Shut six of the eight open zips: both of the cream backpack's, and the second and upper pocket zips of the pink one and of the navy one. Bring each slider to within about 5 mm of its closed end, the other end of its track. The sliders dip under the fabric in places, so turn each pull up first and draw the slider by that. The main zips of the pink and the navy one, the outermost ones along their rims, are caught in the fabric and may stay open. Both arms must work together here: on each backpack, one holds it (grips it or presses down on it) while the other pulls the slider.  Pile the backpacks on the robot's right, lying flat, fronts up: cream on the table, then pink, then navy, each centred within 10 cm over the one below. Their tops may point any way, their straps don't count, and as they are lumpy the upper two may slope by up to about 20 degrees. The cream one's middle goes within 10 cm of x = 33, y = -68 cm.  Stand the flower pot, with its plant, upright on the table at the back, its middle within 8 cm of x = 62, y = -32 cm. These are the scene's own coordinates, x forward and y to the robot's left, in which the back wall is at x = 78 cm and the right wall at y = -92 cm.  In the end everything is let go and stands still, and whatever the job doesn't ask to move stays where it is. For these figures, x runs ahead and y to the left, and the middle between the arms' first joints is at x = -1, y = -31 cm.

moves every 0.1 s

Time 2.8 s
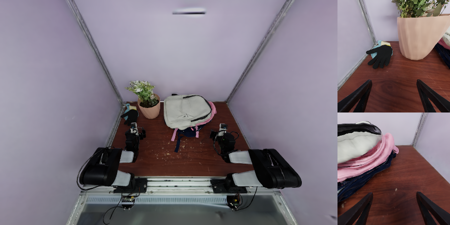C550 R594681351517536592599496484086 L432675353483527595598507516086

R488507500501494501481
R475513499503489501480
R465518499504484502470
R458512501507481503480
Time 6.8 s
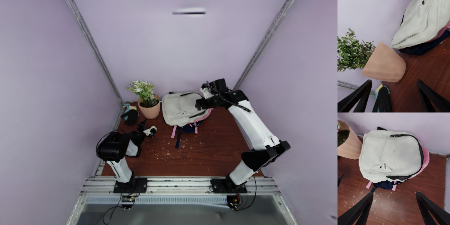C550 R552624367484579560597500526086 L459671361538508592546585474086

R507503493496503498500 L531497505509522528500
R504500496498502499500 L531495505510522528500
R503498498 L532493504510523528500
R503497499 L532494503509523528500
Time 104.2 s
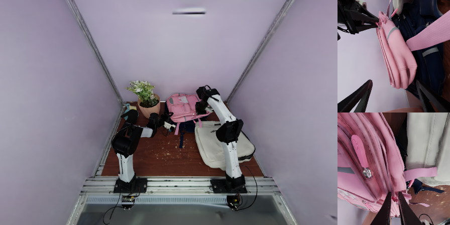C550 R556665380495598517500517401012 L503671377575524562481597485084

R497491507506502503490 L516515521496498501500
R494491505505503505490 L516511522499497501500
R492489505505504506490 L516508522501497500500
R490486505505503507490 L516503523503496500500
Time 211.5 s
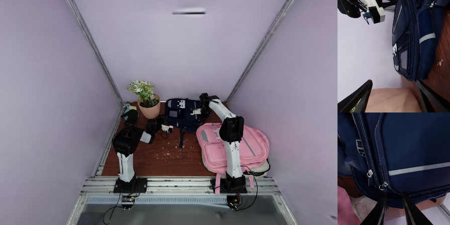C550 R568683384502599515520485597030 L493674376561517577492599485085

R503503492497500498500 L499506501
R503503492497500498500 L499505501
R502501494 L499504501
R502500494 L499504501
R502501494 L499504500
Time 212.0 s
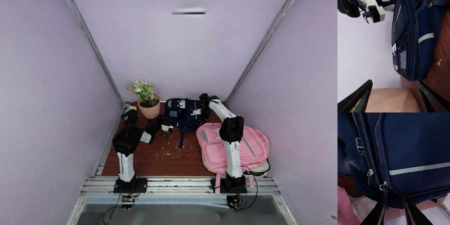C550 R569683383503599514520486597030 L493675376561517577492598484085

R502501494 L499503500
R502501494 L500502500
R502501494
R501501494
R502501494
R502501494
R502500494
R502501494
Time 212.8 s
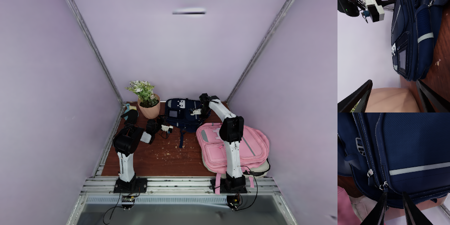C550 R569683383503599514520486597030 L493675376561518578492598483085

R503500489497500504500 L496503501500503499500
R504499486496501508500 L493505501500506500500
R504498483496501511500 L491505501501507500500
R503493490499501510500 L494500500502507500500
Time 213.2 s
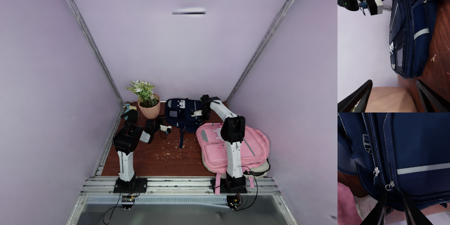C550 R570685379498600509521492597030 L490678377562519576493598481085

R500490491500501510500 L498498498503508500500
R497490492500500511500 L499497498504509500500
R498492490499500512500 L497499498504510500500
R498493488499500512500 L495500499504510501500
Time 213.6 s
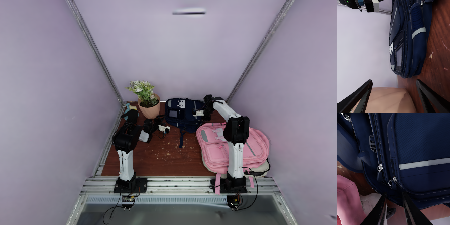C550 R571684378490599509523494597030 L488679377566519573493598482085

R499493490499500510500 L498499498504509501500
R498493493500500507500 L501497497504507501500
R495493496501499505500 L503497496503505501500
R495494496500499504500 L503497496503504501500
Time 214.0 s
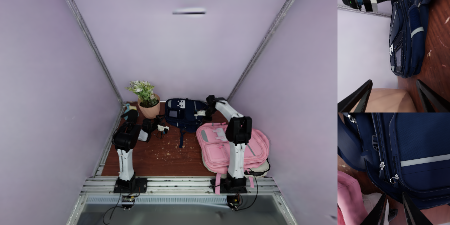C550 R572684377485598509524495597030 L487679377569518570493598482085

R496494496500499503500 L502497497503503501500
R497494496 L501497497503503501500
R497494496 L501497498503503501500
R497494496 L501498498503503501500
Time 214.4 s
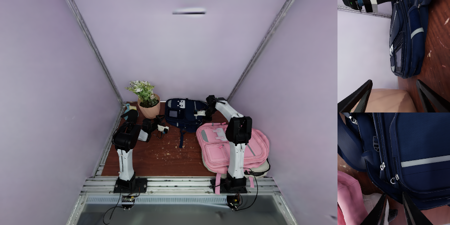C550 R571684377484598509524495597030 L487679377569518570493598483085

R497494496 L501498498503503502500
R497494496 L501498498503502502500
R498495496 L501498498503502502500
R498496496 L500498498502502501500
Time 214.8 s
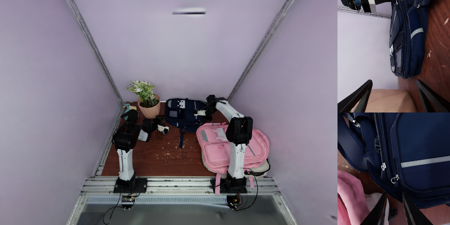C550 R571682377483598509524495597030 L488679377570517570492598483085

R499499497 L500498498502502501500
R500501497 L500498498502502501500
R500502497 L500498498502502501500
R500502497 L500498498502502501500
R500502497 L500498498502502501500
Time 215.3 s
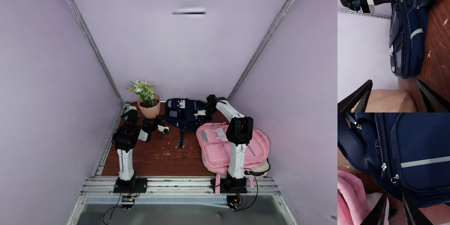C550 R571682377482598510523495597030 L488679376570517569492598484085

R500502497 L500498499
R500502497
R500502497
R501501498
R500501498
R501501498
R500501498
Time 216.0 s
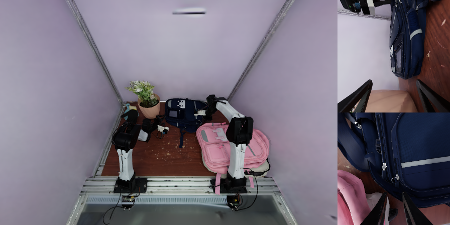C550 R571682376482598509523495597030 L488679376571517568491598485085

R500501498
R500501498
R500501498
R501501498
R501506502
R502512507
R502512506
R501511506
R502517506
R501523506
R501527506
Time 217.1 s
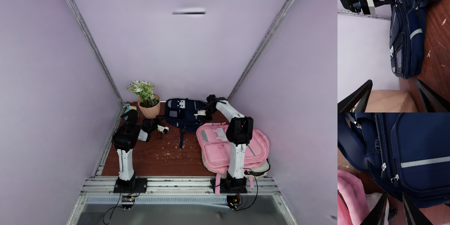C550 R571683377482598510523494597030 L488678376571517569491598485085

R501531504
R501530503
R502526503
R502525503
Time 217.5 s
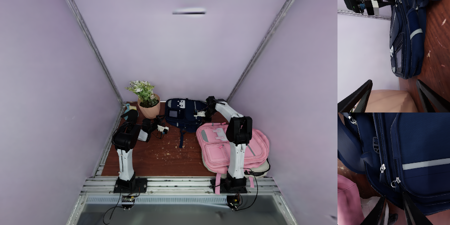C550 R571686377482598510523494597030 L488678376571517569491598485085

R501525503
R501527502
R501527501
R502525501
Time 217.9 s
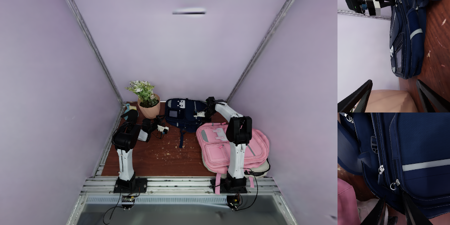C550 R571688377482598510523494597030 L488678376571517569491598485085

R502524501497501500500
R502522501497501499500
R502522501497501499500
R502521501497501499500
R502521501497501499500
R502521501497501499500
R502521501497501499500
R502521501497501499500
R502521500497501499500
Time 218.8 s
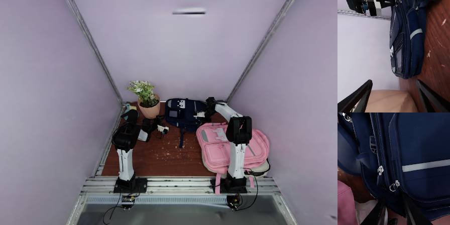C550 R571688377481598511523494597030 L488678376571517569491598485085

R502520500497500499500
R502520500497500499500
R502519500497500499500
R502519500497500499483
R501519499497500498484
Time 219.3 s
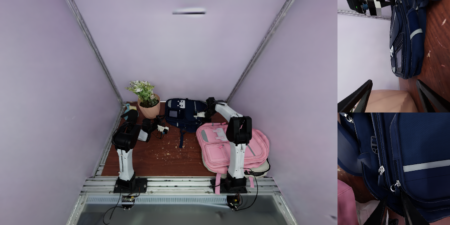C550 R570688377480598510523495597023 L488678376571517569491598485085

R502519501498500498490
R503519502498501498491
R503519502498501498491
R502519502498501498491
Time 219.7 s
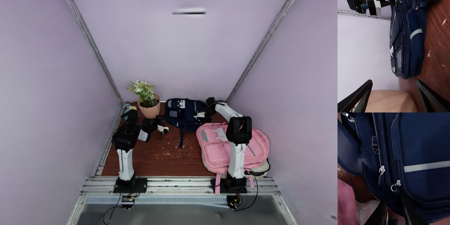C550 R570688377480597510522495597023 L488678376571517569491598485085

R503519502498502498490
R503519502498502498490
R503519502498502498490
R503519502498502498490
R503519502498502498490
R503519502498502498490
R503519502497503498490
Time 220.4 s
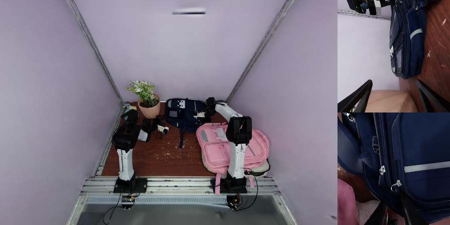C550 R570688377480597510521495598022 L488678376571517569491598485085

R503519502498503498490
R503519502498503498490
R503519502497503498490
R503519502497503498490
R503519502497503498490
R503519502497503498490
R503519502497503498490
R503519502497503498490
R503508501496503492490
R503497500495504487490
R504495501493504477490
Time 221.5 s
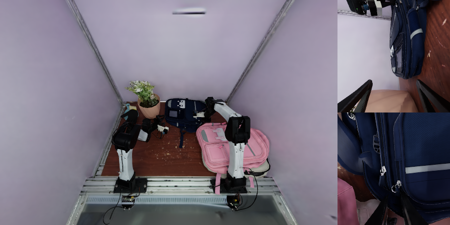C550 R570689377485599507519496598022 L488678376571517569491598485085

R505493501493505470490
R505491501494506465490
R505489501495506462490
R507490500499506467485
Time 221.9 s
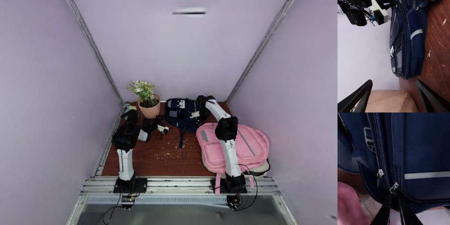C550 R569687378516599499519498598011 L488678376571517569491598485085

R508492498502505472489
R508494499504504482490
R500500500500500500490
R500500500500500500490
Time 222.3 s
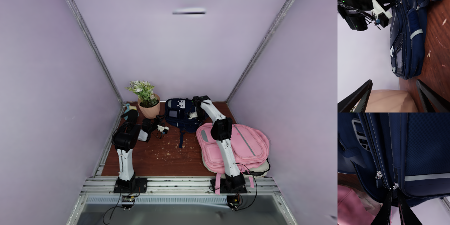C550 R569686378528596500519494598011 L488678376571517569491598485085

hold
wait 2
R500500500500500502514
R500501500501500503508
R501504499503500516506
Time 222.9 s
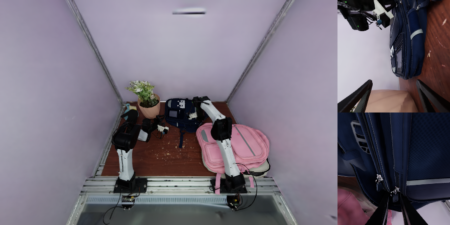C550 R568688377527596500519495598020 L488678376571517569491598485085

R504501500506500527500
R505502500508501538500
R505505502508500542500
R502505503506499530500
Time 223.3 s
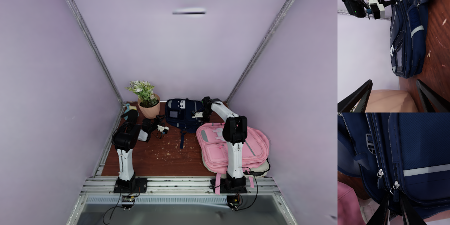C550 R571688376491599507525495597019 L488678376571517569491598485085

R498506504503498517500
R497506503501497506500
R499506501
R499506501
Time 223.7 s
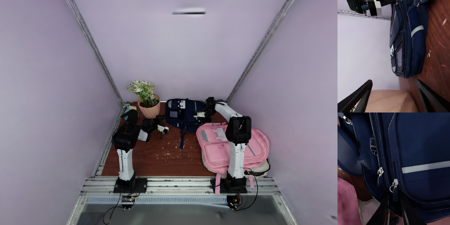C550 R571688376482598508524497597019 L488678376571517569491598485085

R499506501
R499506501
R499506501
R499506501
R499506501
R499506501500499500482
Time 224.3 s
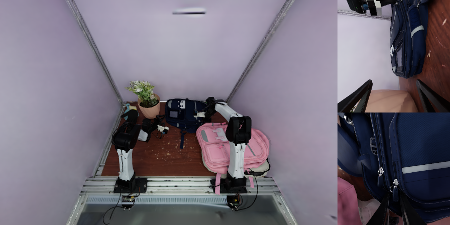C550 R571688377481598508523496597015 L488678376571517569491598485085

R499506501500500500482
R500507500500500499489
R501506500499500499490
R501506500499500499490
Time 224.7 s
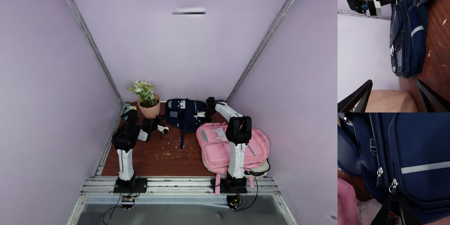C550 R571688377481598509523496597011 L488678376571517569491598485085

R501506500
R501506500
R501506500
R501506500
R501506500
R501506500
R501506500
R501506500
R501506500
R501506500
R501498501
R501490502
R500482504
R500475504
R499467503
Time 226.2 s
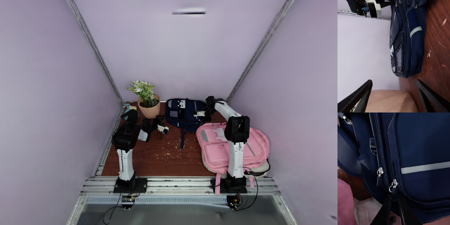C550 R571687378482598507522497597011 L488678376571517569491598485085

R498460502
R497455503
R497451504504501501490
R497449504504501501490
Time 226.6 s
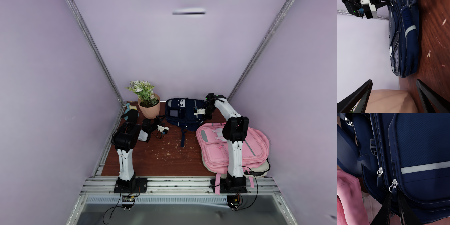C550 R571682379483598503522501597011 L488678376571517569491598485085

R496449505505501501490
R496457505505501502490
R496465504506501502490
R496469504507501503490
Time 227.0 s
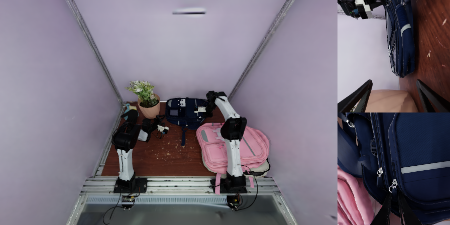C550 R571677379484599501522502598011 L488678376571517569491598485085

R496471504507501503490
R496471505508501503490
R496471505508501503490
R496471505508501503490
R496471504507501503490
R496471504507501503490
R496471504507501503490
R496471505508501503490
R496471505508501503490
R496472505508501503490
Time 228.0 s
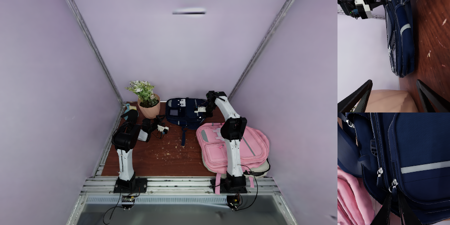C550 R571677379484599501522502597011 L488678376571517569491598485085

R496472504507501503490
R496472504507501503490
R496472504507501503490
R496473505507501503490
R496474505507501503490
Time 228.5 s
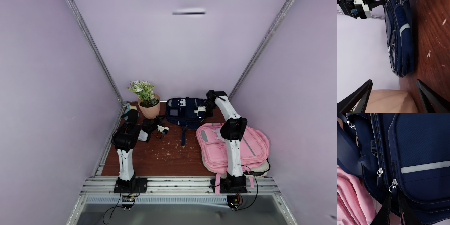C550 R571676379484599502523502597011 L488678376571517569491598485085

R496476505507501503490
R496479505507500502490
R496479505507500502490
R496479505507500503490
R496479505507500503490
R496479505507500502490
R496479505507500502490
R496479505507500503490
R496479505507500503490
R496479505507500502490 L505509504499499503500
R496480505507500502490 L509517509499499507500
R496480505507500503490 L515521516499498507500
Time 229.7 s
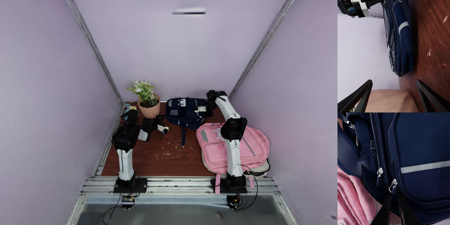C550 R571675379484599502523502597011 L488678378570517569489598486085

R496481505507500502490 L519524521498499507500
R496482505507500502490 L522526522497499505500
R496482505507500502490 L520525519496499504500
R496482505507500502490 L516521516496499503500
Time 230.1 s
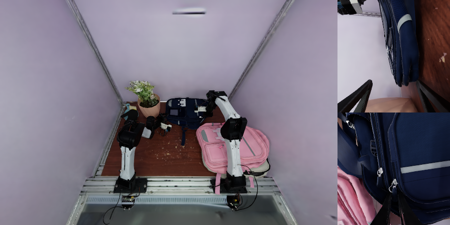C550 R571676379484599502523502597011 L493681384569519570487598486085

R496480505507500503490 L514519513497499503500
R495480503507500503490 L515517512497499502500
R495480503506500503490 L517514512
R494480503506500504490 L519511512
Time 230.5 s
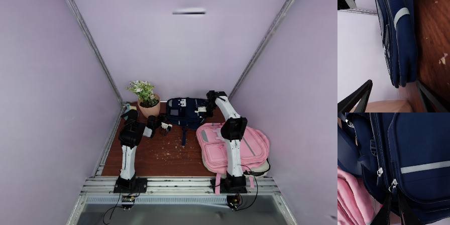C550 R572677379486599502523501597011 L494684386568522570486597483085

R492479503506500504490 L520509513
R492479503506500504490 L519508512
R493479504507500504490 L511507506
R493480504507500504490 L507507504
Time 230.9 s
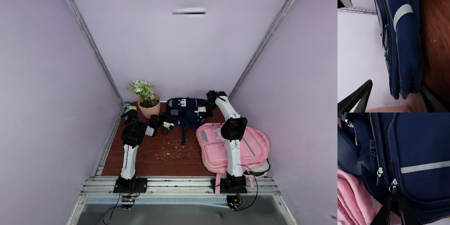C550 R572677379485599502524502597011 L498684388568522570485598483085

R493481504507500504490 L506507504
R493480504507499504490 L506508503
R494478504507499503490 L506508503500500501479
R494477505508499503490 L506509503499500501479
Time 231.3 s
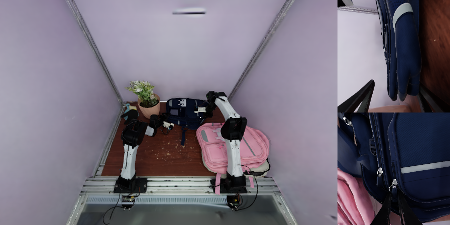C550 R572678379485599501524503597011 L497685388567523570485597482071

R494478505508499503490 L506506503500501501466
R494478506508499503490 L507502503502501500477
R494478506509499503490 L508500503503502500466
R493477507509498503490 L508498503504502499477
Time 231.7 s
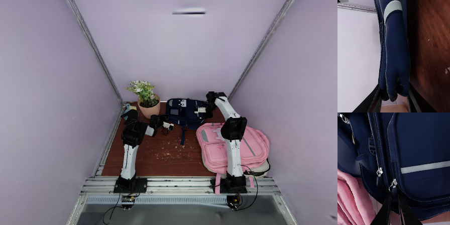C550 R572679378485599500525504597011 L497687388566526570484597480038

R493478507509498503490 L509498503504502499461
R493478507509498503490 L509497503504502499464
R493478507509498503490 L509497503504502499464
R493478507509498503490 L509497503504502499464
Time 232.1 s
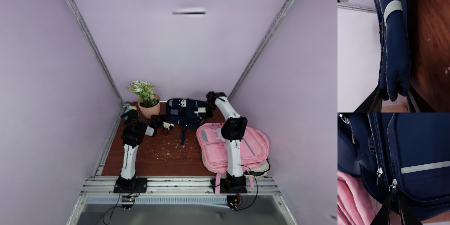C550 R572679378485599500525503597011 L497687388566526570484597480036

R493478507509498503490 L509497503504502499490
R493478507509498503490 L509497503504502499490
R493478507508498503490 L508497503504502499490
R493478506508498503490 L508496502504502500490
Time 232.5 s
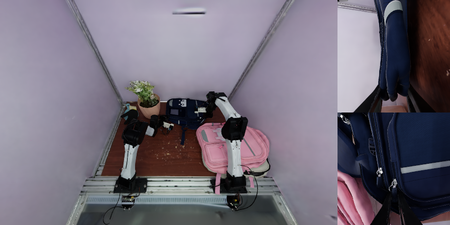C550 R572678379485599502525502597011 L497688389567525570485597480036

R493479505507498503490 L507495501503502500490
R493478505507498503490 L506495501503502500490
R493479505507498503490 L506495501503502500490
R493479505507498503490 L506495501503502501490
R493478505507498503490 L506494501504502501490
R493478505507498503490 L506495501503502501490
R493479505507498503490 L506495501503502501490
R493479505507498503490 L506495501503502501490
R493479505507498503490 L506494501503502501490
R493479505507498503490 L506494501503502501490
R494482504507498503514 L506495501503502501490
R495487503507498503510 L506495501504502501490
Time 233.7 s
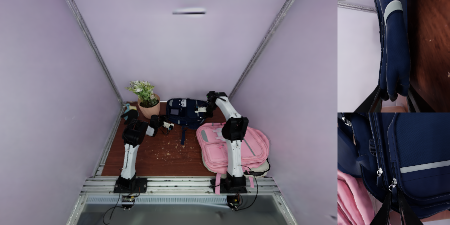C550 R571675380483598506524498597017 L498688389567525570484597480036

R496489502506498503527 L506495501504502501490
R502502496499499500518 L504492501
R505506492493500498511 L502492501
R507501491490501497500 L502492501
